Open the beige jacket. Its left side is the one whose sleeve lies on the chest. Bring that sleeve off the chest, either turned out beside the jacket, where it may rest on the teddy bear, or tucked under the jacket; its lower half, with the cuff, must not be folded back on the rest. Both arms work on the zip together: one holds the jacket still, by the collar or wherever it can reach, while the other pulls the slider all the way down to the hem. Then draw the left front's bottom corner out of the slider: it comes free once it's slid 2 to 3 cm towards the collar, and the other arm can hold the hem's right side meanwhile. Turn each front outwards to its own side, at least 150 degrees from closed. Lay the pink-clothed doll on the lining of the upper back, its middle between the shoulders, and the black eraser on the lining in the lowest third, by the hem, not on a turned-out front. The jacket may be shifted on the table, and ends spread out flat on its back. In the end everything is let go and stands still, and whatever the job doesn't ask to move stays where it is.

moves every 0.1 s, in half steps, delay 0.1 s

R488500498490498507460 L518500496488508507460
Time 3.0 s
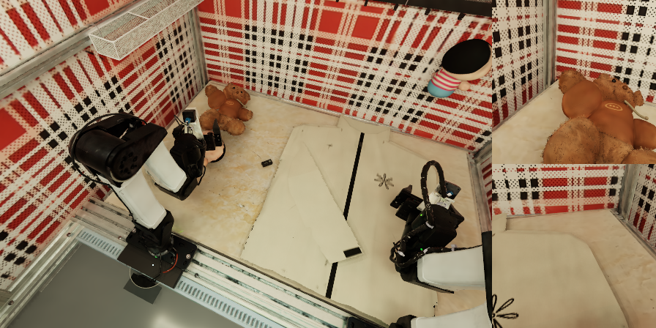C553 R625647333562519576578496438095 L463636396500501600600494500095

R477500497481496512460 L536500493479516516460
R469498494472496516473 L552496490468522523465
R466500497469496520494 L561506489462526528486
R466518491462498523500 L562532486452528536493
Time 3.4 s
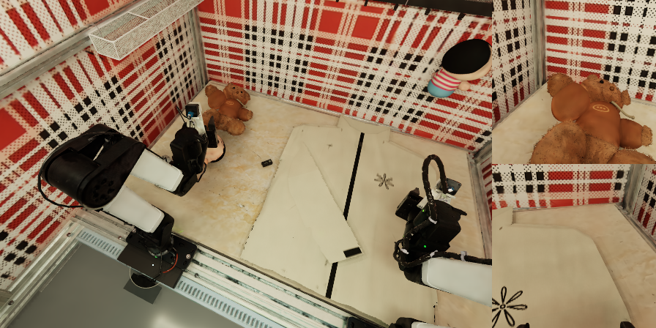C553 R621643333558527577580496441051 L468629395508506600600497492043

R465532485457500525500 L558550483446528541500
R463534481455500526500 L557552480444530542500
R465528480457500525500 L556544478448530540500
R466524478458500525500 L554538474449530538500
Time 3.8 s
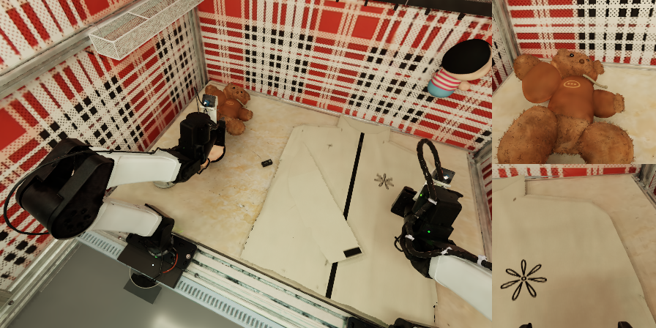C553 R615644333552546572583494444051 L478631395518529594597510479043

R464520477458500525500 L553536471451530537500
R462516477460498524500 L552536469452528536500
R460510478460498524500 L550540469452528536500
R459510476460498524500 L547544468452528536500
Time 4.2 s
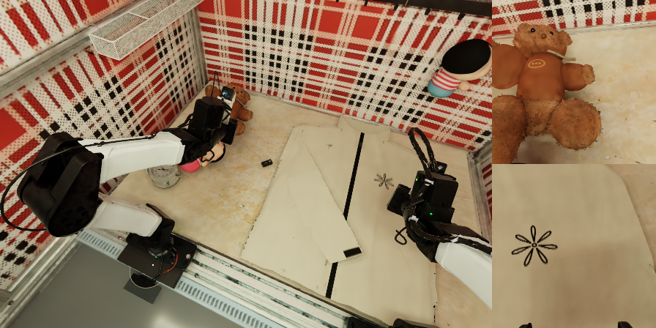C553 R610645332545563563584493447051 L488633393525550583591517462043

R457514477460498524500 L545540469452528536500
R457518475458498525500 L545538467454530535500
R456518473458498525500 L544538466456530534500
R456512473461498526500 L541540465456530534500
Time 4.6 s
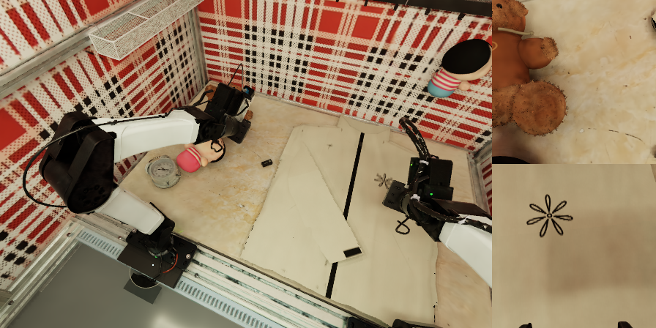C553 R605645331538576553586493450051 L495636391526567569583521449043

R456510473461496526500 L539540464455530533500
R455508472460496524500 L537540464455530533500
R455508472460496524500 L534540463455530533500
R455508472460498524500 L533540461455530533500
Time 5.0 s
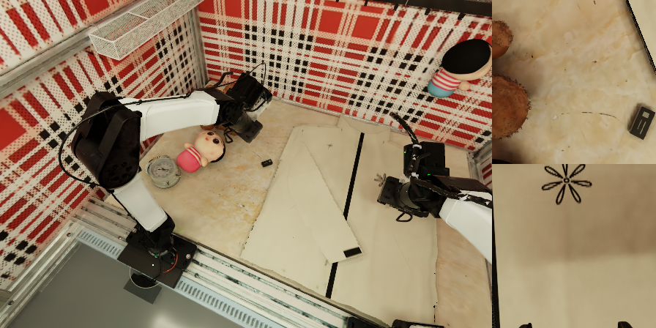C553 R599645330526588539589494454051 L504641390523584550571520433043

R454506470458498525500 L533542460455530533500
R454506470458498525500 L530542459455530533500
R453504468458496525500 L529540457453530533500
R467504469469498518500 L512530462466522526500
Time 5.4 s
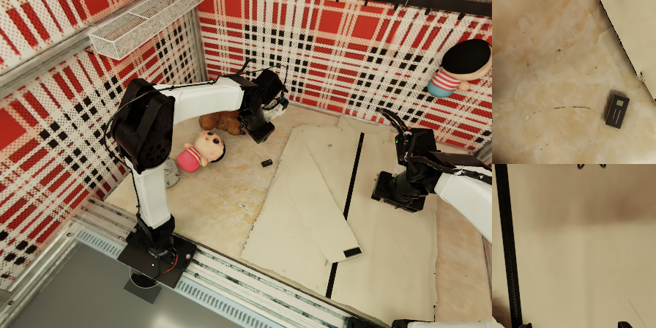C553 R593646330515596524590497457051 L513646388516594530559516421043

R469502468470498515500 L507526460467522523500
R469500470471500515500 L502522460467520523500
R468498477471498515500 L512520467468520523500
R475498478479500511500 L506518469475516517500
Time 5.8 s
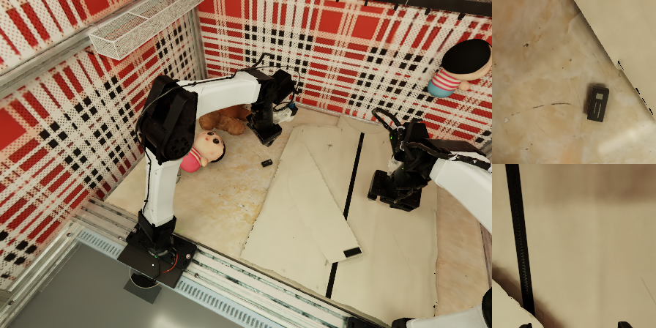C553 R589646329509599515591498459051 L517649387510598518551511415043

R479498477481500511500 L497518464475514517500
R481498476480500509500 L494514466477512517500
R481496482480500509500 L501512473479512516500
R481498482480500509500 L502516471479512516500
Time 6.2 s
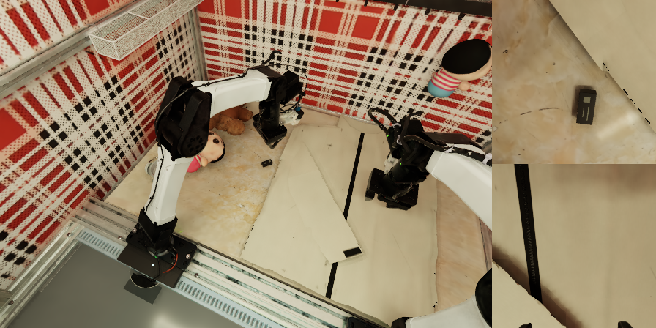C553 R587646328505600509591499460051 L519651386506599511546507412043

R480498480480500509500 L500516470477514517500
R482498479482500508500 L497514469477512517500
R485496480485500506500 L492510471480510513500
R489496481487500506500 L487506471485506511500
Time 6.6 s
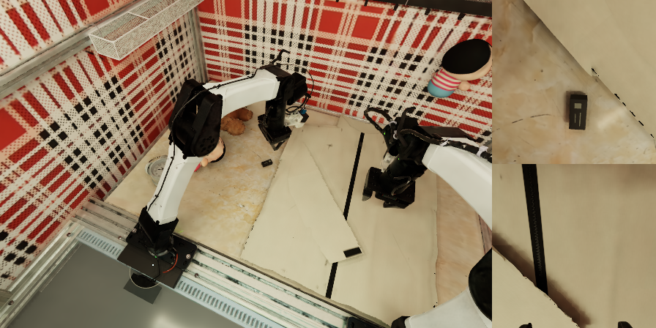C553 R585646327502600504592500460051 L521652385502600505542504409043

R493496484490502502500 L485504471487506510500
R494496485490502502500 L487504475489504509500
R494496487492502501500 L489504479490504507500
R495498489492500501500 L489504481490504507500
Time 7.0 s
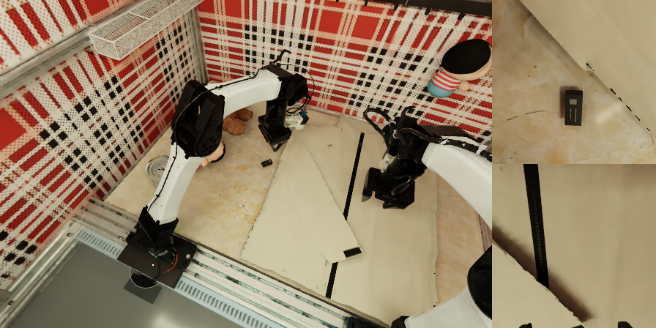C553 R585645326501600502592500460051 L521652384501600503541503409043

R498500490 L493504484492502506500
R499500494 L494504487493502505500
L497502493
L498500496
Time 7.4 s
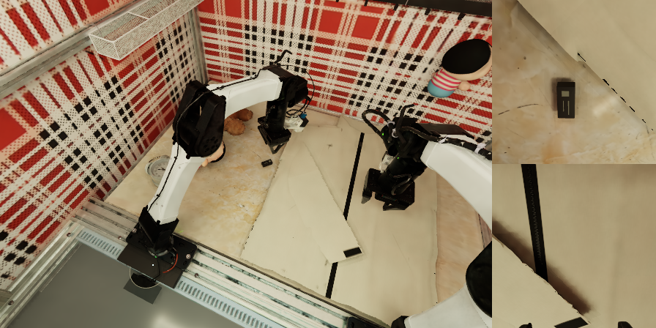C553 R584645325500600499592499460051 L520653382498600499540500408043

hold
hold
hold
hold
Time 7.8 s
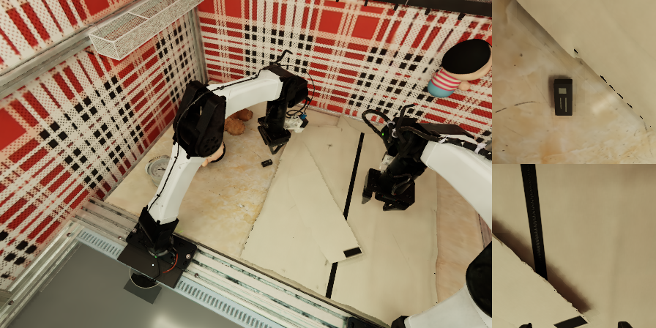C553 R584645325500600498592499460051 L520653381498600499540500408043

R522514516 L496518506
R544528531 L493536509
R560540542 L490550511502502499500
R571544548 L491554510
R566538547506496499500 L494546516
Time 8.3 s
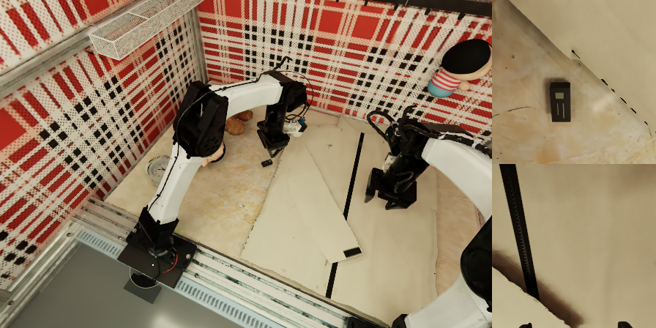C553 R591651329499600496591499458051 L518659380496600497538499408043

R559532546508494499500 L498536520506500493500
R547524538508494499500 L497530519507498495500
R534526529508492499500 L496526517505498496500
R522528521505494498500 L497522514
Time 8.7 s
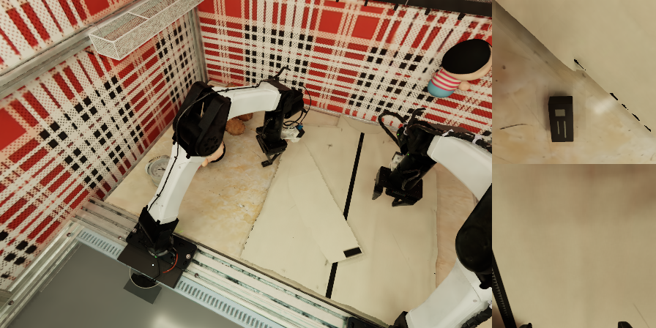C553 R598655334499600497591499458051 L518663381497600498538499407043

R515528515505494498500 L497520512
R513530510 L493520509
R512530503 L493518509
R513532499 L493518509
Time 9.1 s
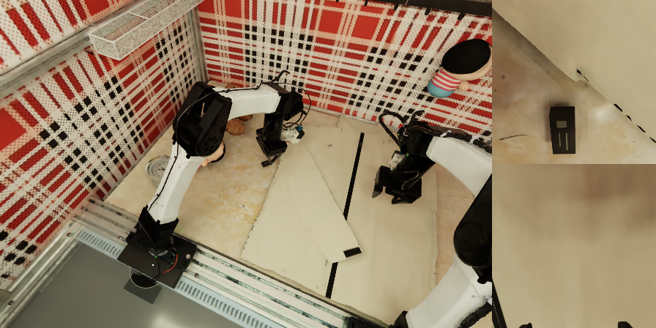C553 R600658337500600500591500459051 L519666382498600499538500407043

R513532499 L492518508
R513532499 L491520508
R510528498 L490520507
R508522494 L490516507
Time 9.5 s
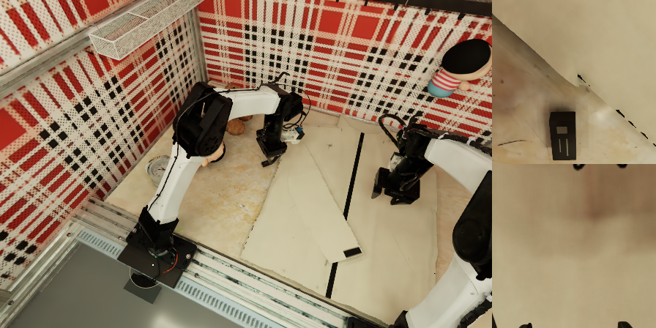C553 R601661337500600500591500459051 L519667382499600500538500407043

R506518493 L492514506
R506514493 L492512506
R506514493 L492510506
R505514491 L490510507
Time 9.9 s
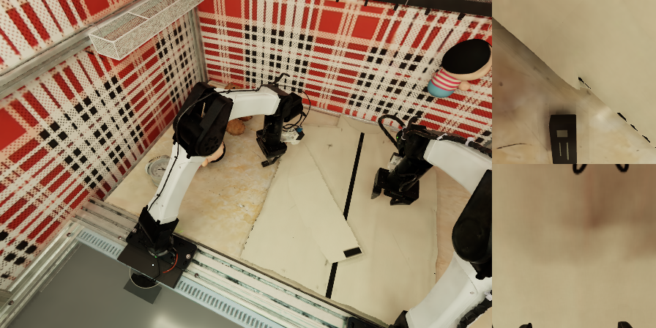C553 R601662337500600501591500459051 L519667382499600500538500407043

R506512493 L490510507
R505508496 L492508506
L495504504
hold
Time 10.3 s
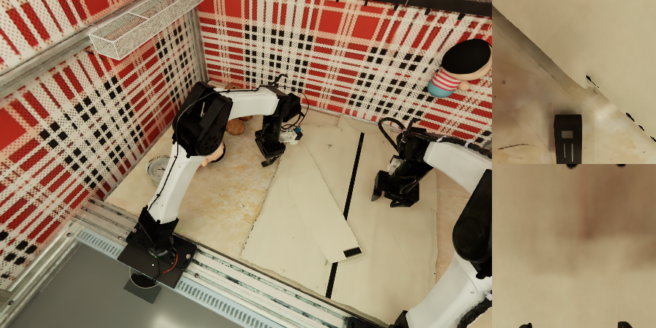C553 R602663337500600500592500460051 L518668383499600500539500408043

hold
hold
hold
R499512498 L500512500
R499524498 L500524500
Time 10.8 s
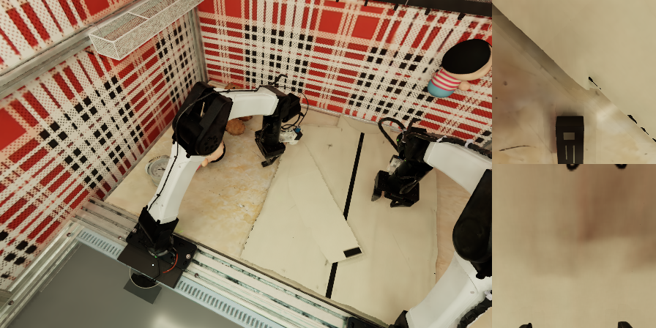C553 R602663337500600500592500460051 L518668383499600500539500408043

R499522498 L500522500
R501522502 L500524500
R502520505 L503520503
R502520505 L503520503
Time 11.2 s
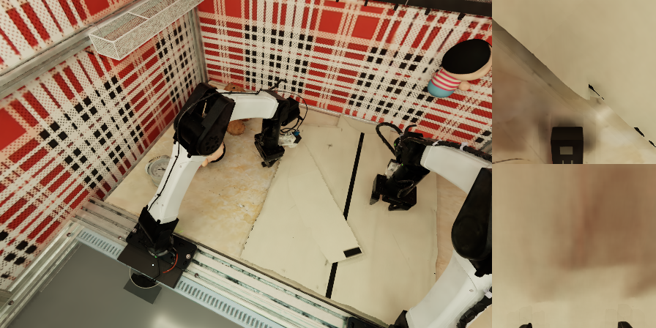C553 R602667336500600499592500460051 L518672382498600499539500408043

R502516504 L503514503
R502514505 L502514504
R502512505 L502514504
R502516504 L502518504
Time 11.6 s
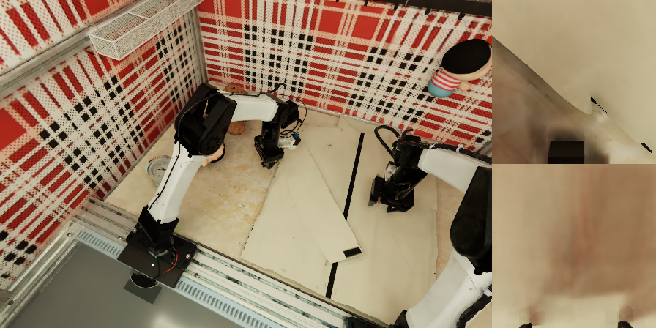C553 R602670336500600499592500460051 L518675383499600500539500408043

R501518502 L501520502
R501512502 L501514502
R502508504 L501514502
R501506502 L501514502
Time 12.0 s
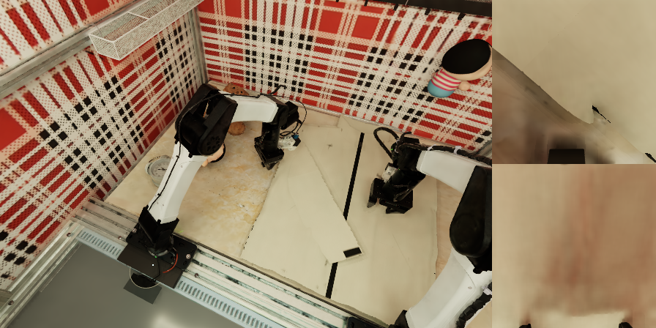C553 R602672336500600499592500460051 L518676383499600499539500408043

R501506502 L500514500
R501506502 L500514500
R501506502 L500514500
R500506500 L500514500
R500506500 L500512500
R500504500 L500512500
L500512500
L500512500
L500514500
